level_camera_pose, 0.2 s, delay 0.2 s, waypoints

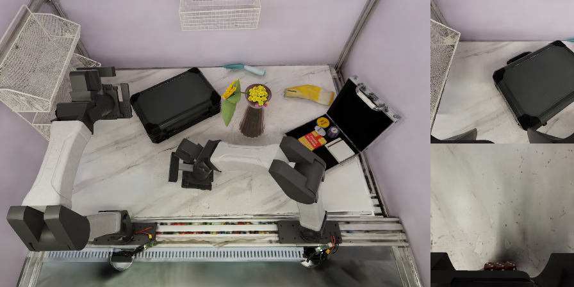R -58 864 314, -33 95 0, 0 0 100, 44. L -326 657 481, -3 67 74, 100 1 3, 74. Camera 887, -2 88 48, 100 2 0
R486716328467595500500500600044 L418664370497567574600501503074

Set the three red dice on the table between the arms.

R485718328467594500500500600038
